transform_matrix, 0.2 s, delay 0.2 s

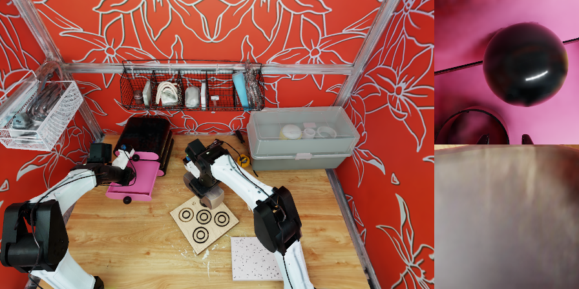R 363 -6 123, 16 15 -98, 71 -71 1, 65. L 432 300 108, 54 -17 -83, -29 -96 0, 23. Camera -74 -65 877, 66 2 -75, 2 -100 -1
right matrix: 0.689 0.707 0.158 0.363 0.692 -0.707 0.145 -0.006 0.214 0.009 -0.977 0.123; gripper: 0.065
left matrix: 0.790 -0.293 0.538 0.432 -0.241 -0.956 -0.167 0.300 0.564 0.003 -0.826 0.108; gripper: 0.023

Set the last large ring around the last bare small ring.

right matrix: 0.691 0.704 0.162 0.363 0.690 -0.710 0.142 -0.006 0.215 0.013 -0.976 0.121; gripper: 0.024
left matrix: 0.802 -0.292 0.521 0.433 -0.239 -0.957 -0.167 0.300 0.547 0.009 -0.837 0.097; gripper: 0.021
